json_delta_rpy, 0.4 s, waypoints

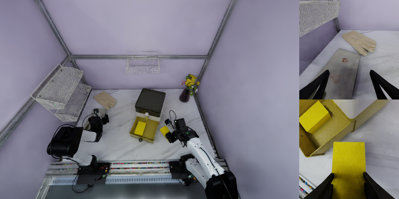R 200 -218 85, 38 31 -87, 56 -83 -5, 55. L 372 344 75, 88 31 -37, 28 -95 -11, 95. Camera -122 -59 891, 63 -2 -77, -2 -100 1

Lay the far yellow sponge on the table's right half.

{"right": {"position": {"x": 15.8, "y": -22.3, "z": -52.4}, "rotation": {"roll": -1.1, "pitch": -7.0, "yaw": 16.9}, "grip": 0.16}, "left": {"position": {"x": 0.1, "y": 0.0, "z": 0.2}}}
